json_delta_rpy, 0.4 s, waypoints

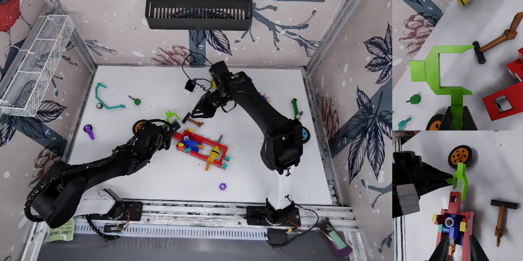R 347 7 174, -9 69 -72, 90 -26 -36, 25. L 323 134 99, 83 -21 -52, -53 -60 -60, 12. Camera -100 -22 908, 45 3 -89, 4 -100 -1

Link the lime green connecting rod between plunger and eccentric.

{"right": {"position": {"x": 1.9, "y": 38.2, "z": 13.4}, "rotation": {"roll": 10.1, "pitch": 3.1, "yaw": 3.7}}, "left": {"position": {"x": -2.3, "y": -8.0, "z": 24.8}, "rotation": {"roll": -1.3, "pitch": -8.3, "yaw": -2.6}, "grip": 0.00}}
